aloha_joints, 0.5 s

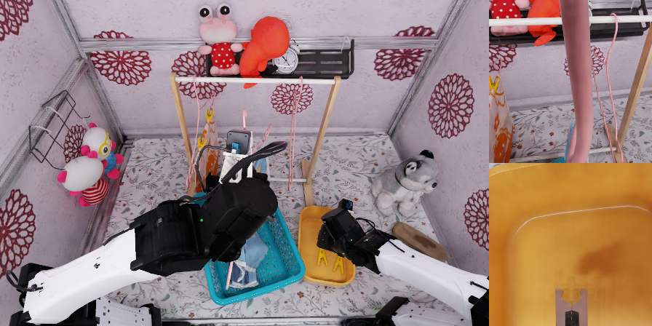R joints 33 68 31 -24 15 47, 249 -192 77, 55 5 -83, -24 -95 -21, 14. L joints -75 77 101 -52 -60 -26, 210 54 475, 96 -21 -21, -21 -98 1, 5. Camera -130 61 886, 64 -1 -77, -2 -100 -1
[-1.312, 1.339, 1.761, -0.910, -1.051, -0.449, 0.05, 0.578, 1.180, 0.544, -0.418, 0.253, 0.828, 0.15]

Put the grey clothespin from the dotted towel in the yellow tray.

[-1.312, 1.339, 1.761, -0.910, -1.051, -0.449, 0.00, 0.587, 1.168, 0.522, -0.389, 0.284, 0.839, 0.00]
